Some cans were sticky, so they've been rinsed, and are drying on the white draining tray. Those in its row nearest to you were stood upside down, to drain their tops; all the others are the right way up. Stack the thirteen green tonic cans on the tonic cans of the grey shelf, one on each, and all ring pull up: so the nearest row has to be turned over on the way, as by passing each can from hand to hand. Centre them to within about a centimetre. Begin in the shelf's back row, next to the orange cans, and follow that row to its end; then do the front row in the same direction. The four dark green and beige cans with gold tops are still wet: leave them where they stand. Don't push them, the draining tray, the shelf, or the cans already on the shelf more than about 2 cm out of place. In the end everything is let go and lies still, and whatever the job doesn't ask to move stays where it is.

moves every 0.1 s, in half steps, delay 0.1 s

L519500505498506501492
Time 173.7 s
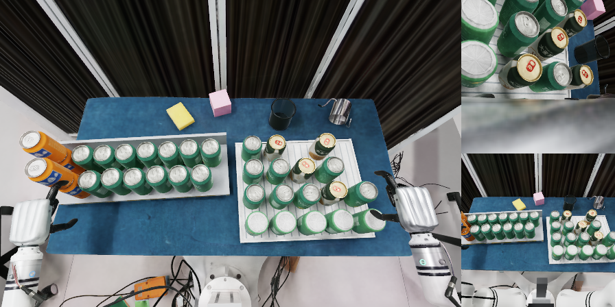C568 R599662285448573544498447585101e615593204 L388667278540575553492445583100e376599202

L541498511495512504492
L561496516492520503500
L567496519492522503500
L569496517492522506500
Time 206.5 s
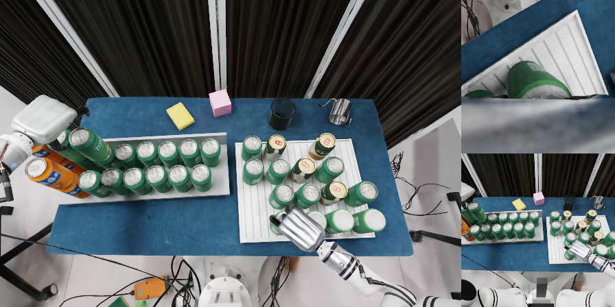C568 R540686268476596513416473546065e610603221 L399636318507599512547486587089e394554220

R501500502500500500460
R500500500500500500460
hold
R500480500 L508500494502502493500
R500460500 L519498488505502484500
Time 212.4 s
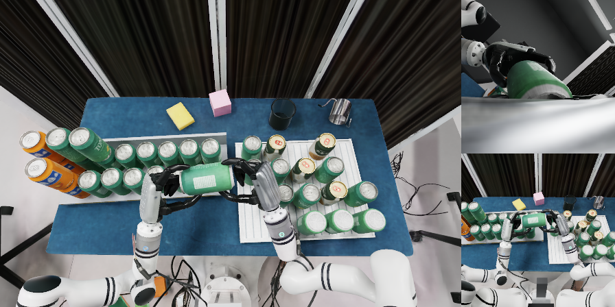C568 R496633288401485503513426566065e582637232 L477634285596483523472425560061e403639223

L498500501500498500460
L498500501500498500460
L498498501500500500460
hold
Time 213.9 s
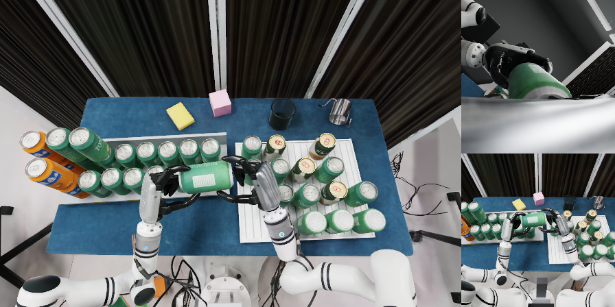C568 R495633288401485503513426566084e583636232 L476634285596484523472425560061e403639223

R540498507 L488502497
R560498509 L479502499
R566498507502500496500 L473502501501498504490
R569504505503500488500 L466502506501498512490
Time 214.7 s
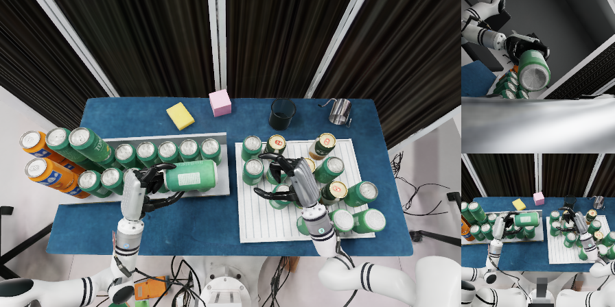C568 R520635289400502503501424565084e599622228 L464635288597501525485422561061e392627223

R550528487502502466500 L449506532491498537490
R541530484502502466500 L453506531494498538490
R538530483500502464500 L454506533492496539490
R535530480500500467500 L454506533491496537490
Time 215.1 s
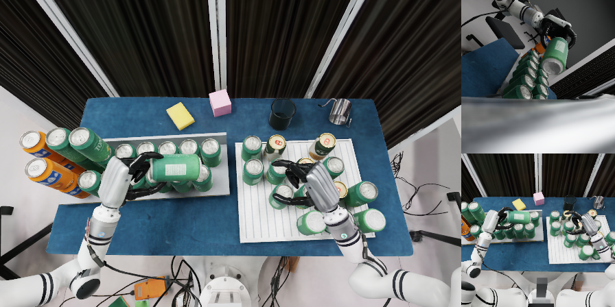C568 R529641286404526505483426565084e606610225 L455637294592529526505424565061e384609224

R537530482502502466500 L456504531491498537490
R534530482502502466500 L456504531492496539490
R531528481500500467500 L454502533492496539490
R531530481500500467500 L456504531491496537490
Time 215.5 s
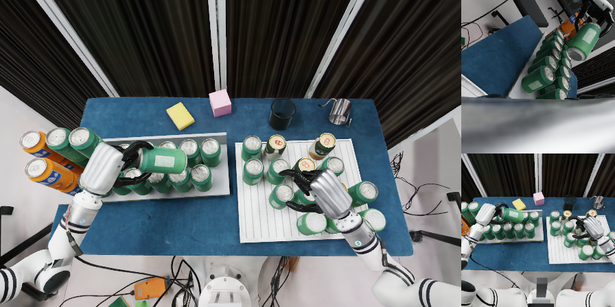C568 R536647283413548506466431564085e609601222 L446638300581554524524432570061e382592225

R531530481500502467500 L456502531491496537490
R533532480500502467500 L458502530492496536490
R531530478500500467500 L456502531494494538490
R533530480500500467500 L456502531492494539490
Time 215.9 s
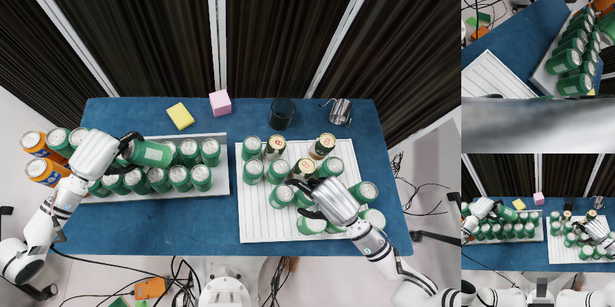C568 R542653279427568508451440564085e611592219 L438640306562575523539445574061e384576225

R531530481501500469500 L456500531491496537490
R533532480500500467500 L455500530491494537490
R531532478500500467500 L450502531492494539490
R534534479500500464500 L454504528492494536490
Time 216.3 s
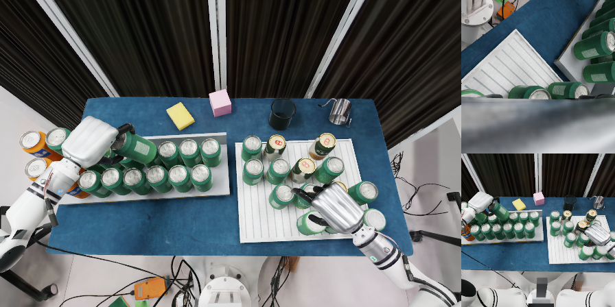C568 R549659276445583509438453563085e611586217 L429641312539590518550463578061e389565225

R536536478500500464500 L452504529492494536490
R534534479500500467500 L455506527493496533490
R533532480498500471500 L458508525495496529490
R519518488497500482500 L474504515497496515490
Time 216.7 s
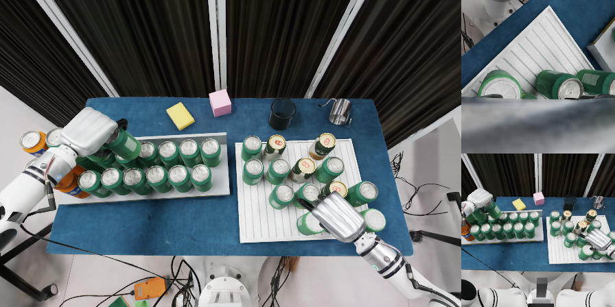C568 R556666272467594509428469562085e611581215 L421643316516598514555480581061e393560226

R515516491498502484500 L480506510497496510490
R518518491501500482500 L479510511497498512490
R516518488499500486500 L480510510497498510490
R514514492499500488500 L486510508
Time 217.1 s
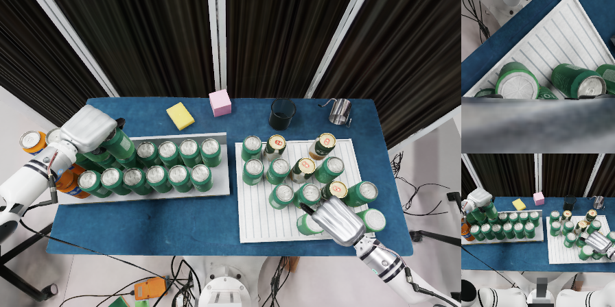C568 R559670270478597509425477562085e611579214 L418645318509599511556485582061e394559227

R511512494500500490500 L488510504
R511512494500500490500 L488510504
R507510492500500493500 L488508504
R508510494500500493500 L490510503
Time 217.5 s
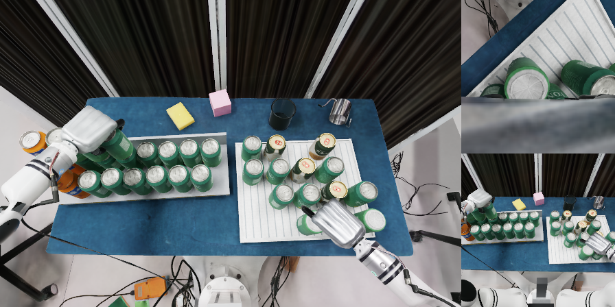C568 R561672269485598509424482562085e611579214 L417648318509599511556486582061e393561228

R511510494498500491500 L491512502
R508510494500500493500 L491510502
R505506496 L492504503
L494498505
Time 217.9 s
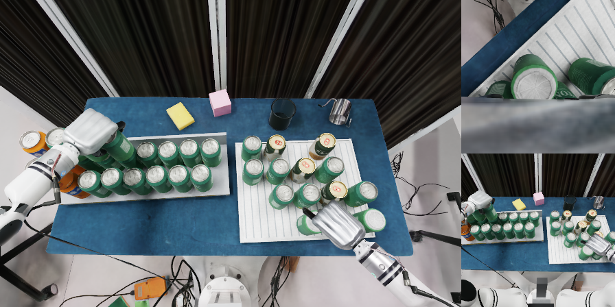C568 R563673269489599509423486562085e611579213 L417650318509599511556486582061e393562229

L494498505
L494498505
L495496504
L496498501
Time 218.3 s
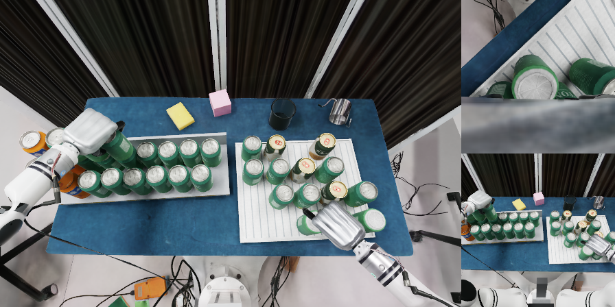C568 R563673269489599509423486562085e611579213 L416650318508599511556486582061e393562229

L497498502
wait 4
R500512500 L500500500498500501529
R500526500 L500500500498500501529
R499534498 L500498500500500500517
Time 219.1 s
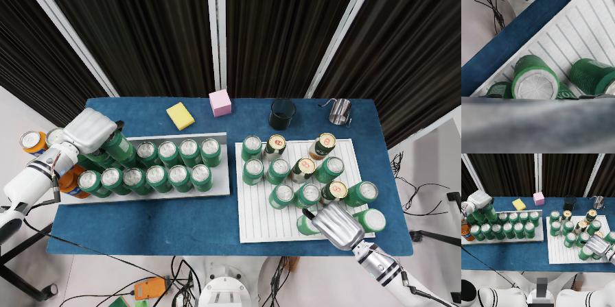C568 R563676268489599509423486562085e612582214 L416649319508599512556486582074e393562229

R499536498 L499504496498500501505
R500532500 L499506496
R500530500 L500506497
R501524502 L500486497
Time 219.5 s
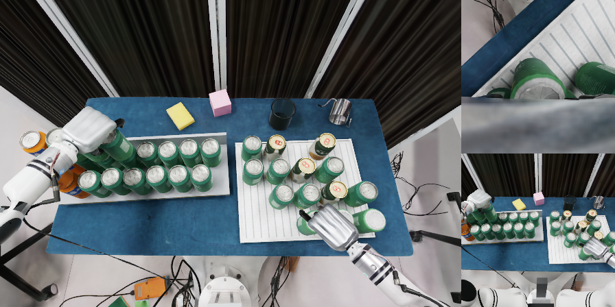C568 R563683268489599509423486562085e612588214 L416649319508599512555486582075e393561228

R500518500 L502466499
R500512500 L501456502
R500506500 L503464500
R501504502 L502472499
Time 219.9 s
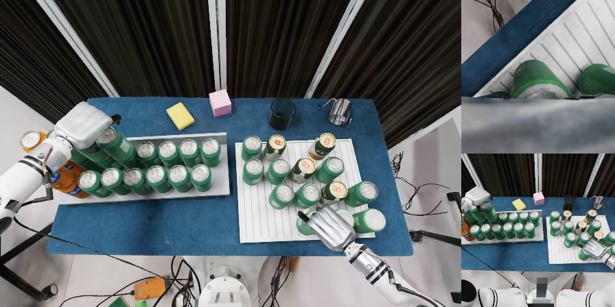C568 R562685268489599509423486562085e613591214 L416642319508599511555486582075e394557226

L502478499
L500482500
R500502500 L500484500
L500484500
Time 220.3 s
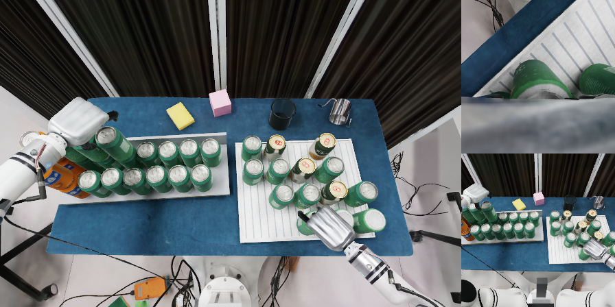C568 R562686268489599509423486562085e613591214 L416639319508599511555486582075e395555224

R500502500 L501484502
R501502502 L501484502
L500490500
L500496500
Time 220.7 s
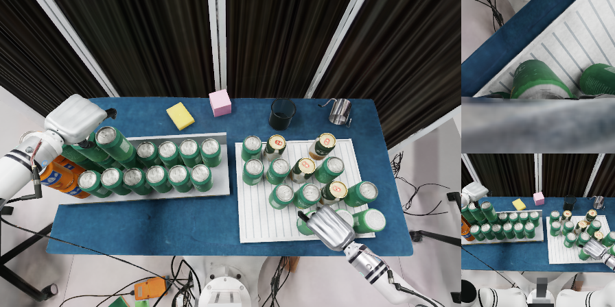C568 R563686268489599509423486562085e613592215 L416636319508599511555486582075e396553223

hold
hold
hold
R500500500500500500460 L500498500500500500516
R500500500500500500460 L500498500500500500516
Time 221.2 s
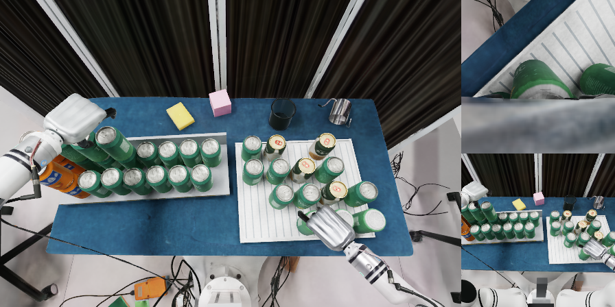C568 R563686268489599509423486562069e613592215 L416636319508599511555486582083e396553222

R500500500500500500460 L500500500500500500509
R499502498500500500460
R499502498500500500460
R499502498499500498460
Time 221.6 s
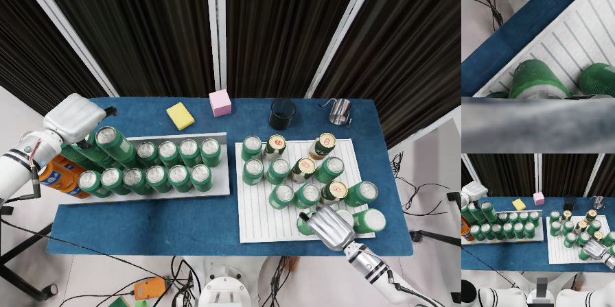C568 R563686269489599509423485562061e613591215 L416636319508599511555486582089e396553222

hold
R500480500 L511500494502500493500
R500458500 L521500489505502484500
R501432504 L528502484506502475500
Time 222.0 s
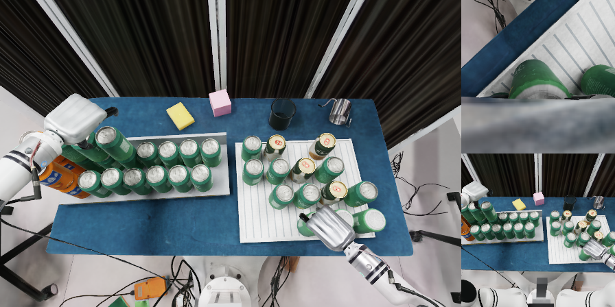C568 R563683268490599507423487562061e612587214 L418635318513598513555482582089e395554222

R499422506 L530504480506502475500
R499430506 L529504482504502476500
R492432499502500506490 L533502480506502472500
R485428494500500513490 L539502478508502468500
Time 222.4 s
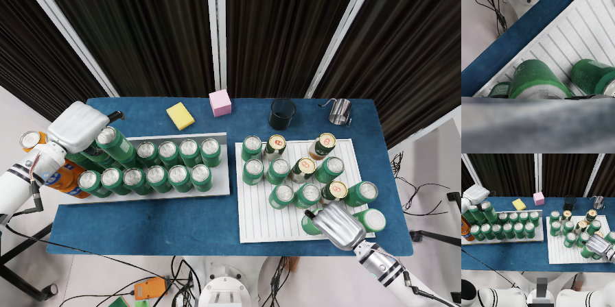C568 R562670267488599507424486563061e610575213 L425635314531593518552468579089e392558222

R488446497502498509490 L527504482504502476500
R481458505505500516490 L528502484506502475500
R468456504503502530490 L537500479508502468500
R460454511504500538490 L543506474506504465500
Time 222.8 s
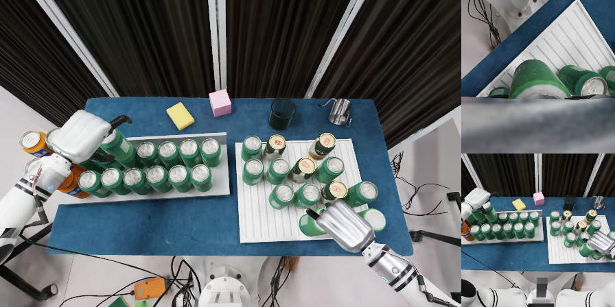C568 R558660267474596506427476564061e609571212 L432635310549584521545454576089e388565223

R459462516504498538490 L542506475507504467500
R459468519505498536490 L539504478508504468500
R457468520505500539490 L536504478507504470500
R457470520505500539490 L534504479505504471500
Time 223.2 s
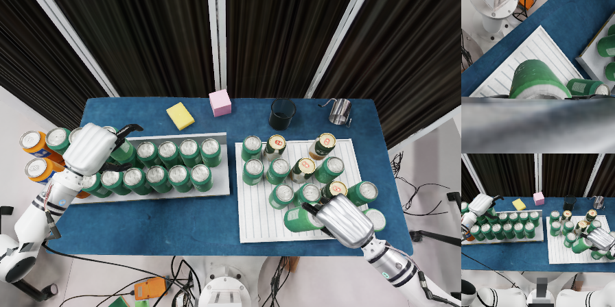C568 R550655270449586506436457564061e611578214 L440636305568570523536441572089e384577225

R460472521505500539490 L534504479505504471500
R460472521503500540490 L533504480505504471500
R461472522505500539490 L533504480505504471500
R461472522505500539490 L533504480505504471500
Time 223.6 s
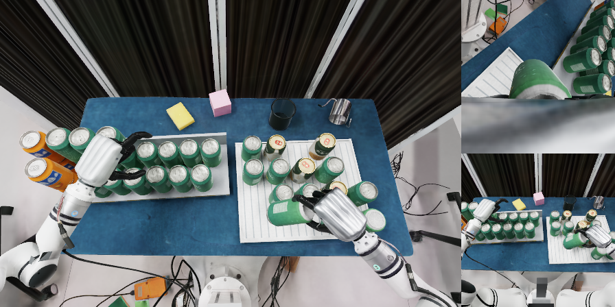C568 R542651273427568507450441563061e612590216 L448636301581553523525432568089e382590226

R461472522503500540490 L534504479504506472500
R461472522503500540490 L533504477504506472500
R461472522503500540490 L533504477504504472500
R460474521503500540490 L533506477504504472500
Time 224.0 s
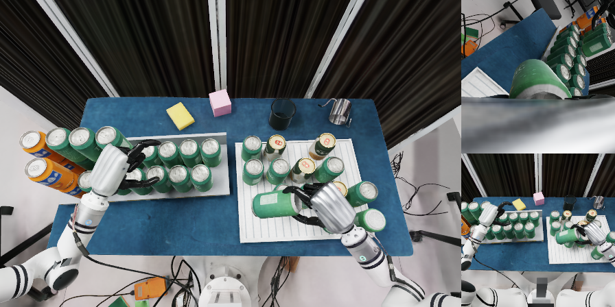C568 R534648277411546506468430564061e610604219 L455637296591535521514426566089e383603226

R460474521505500539490 L536504478504506472500
R459472519503500540490 L537504476502506473500
R459472519503502540490 L539504475502506473500
R458474517503502540490 L540504474502506473500
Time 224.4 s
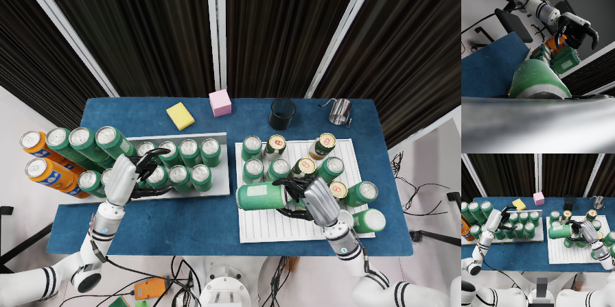C568 R526645281402520506488424563062e604619222 L463637291597516517502423564089e388617227

R457474516502502542490 L545506473503506475500
R455474514504502538490 L549506475502506476500
R457476513503502533490 L551506478501506479500
R463480508502502526490 L552504483502506483500
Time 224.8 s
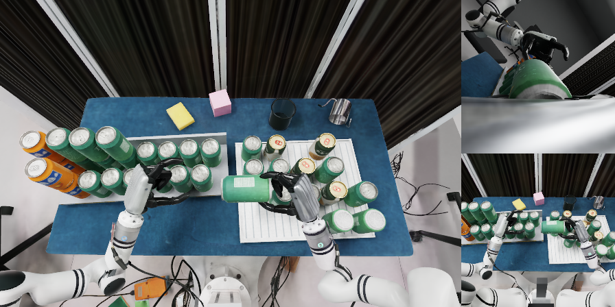C568 R516642284400495507508423563062e594632224 L473638286599499512491423563090e394628227

R469482506502502519490 L549502488500504487500
R485486504501500512490 L528500494500502493500
R490488503502500506490 L523500497
R488490501 L526502500
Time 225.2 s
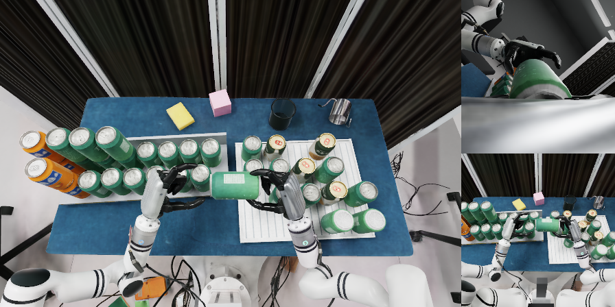C568 R511641285401487507514424564062e589637225 L480638285599494511488423562090e400634227

R489490499 L526502500
R492490499 L520502503
R493490500 L515504503
R493490500 L514504502
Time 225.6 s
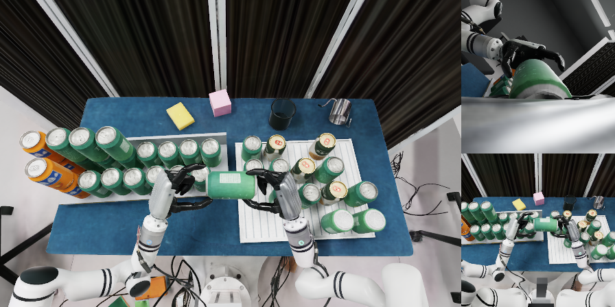C568 R509641285401487507514424564062e587638225 L484638284599493510488423562090e403636228

R496490501 L511504501
R497490500 L512502503
R497492500 L512502503
R497492500 L512504503
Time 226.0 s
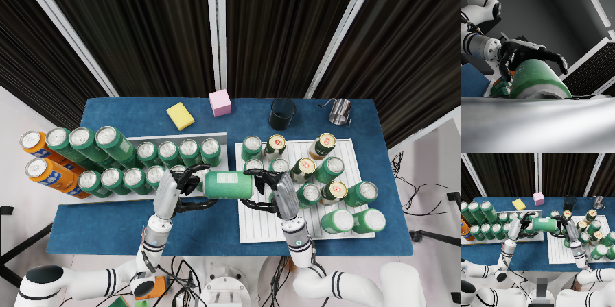C568 R508641285401487507514424564062e587638225 L487638284599493510488423562090e404637229

R498492501 L505504504
R501492502 L500504503
R503492500 L498502504
R503492500 L500502503
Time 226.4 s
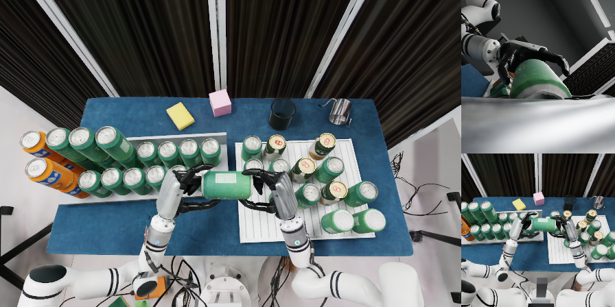C568 R507640285401487507514424564062e586639226 L488638284599493510488423562090e405637229

R503492500
R503492500
R503494500
R502498499
hold
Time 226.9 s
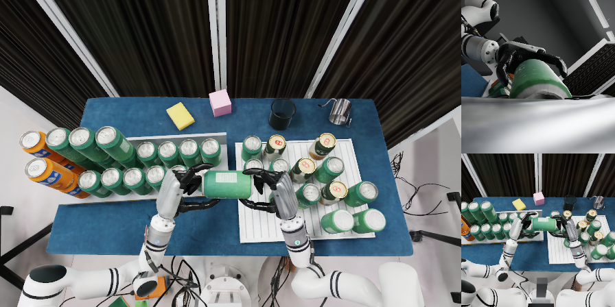C568 R507640285401486507515424563062e586639226 L488638285599493510488423563090e405638229

hold
hold
L500500500502500499460
L500500500502500499460
L499498498500500500460
